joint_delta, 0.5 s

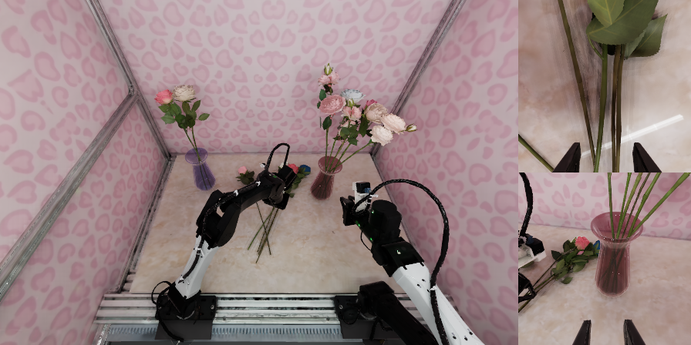R joints 11 40 33 -14 1 0, 293 -253 240, 91 16 -37, 17 -99 0, 25. L joints -41 132 109 -50 -4 -17, 395 -24 50, 25 -12 -96, -39 -92 1, 44. Camera -117 43 885, 64 1 -77, 0 -100 -2

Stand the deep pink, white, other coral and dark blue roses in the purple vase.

R500500500500500500501 L500523477516497506501
